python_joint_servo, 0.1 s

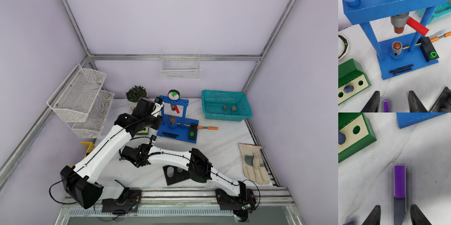R joints 75 144 131 -63 34 97, 235 187 64, 59 3 -81, -35 -89 -29, 40. L joints -30 78 80 -47 0 0, 327 111 271, 61 -36 -71, -51 -86 0, 36. Camera -117 57 869, 63 -1 -77, -1 -100 0
right.servo_j([1.302, 2.509, 2.280, -1.102, 0.596, 1.686])
right.gripper.move(0.040)
left.servo_j([-0.527, 1.358, 1.390, -0.815, -0.004, 0.002])
left.gripper.move(0.036)

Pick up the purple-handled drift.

right.servo_j([1.279, 2.520, 2.234, -1.030, 0.591, 1.666])
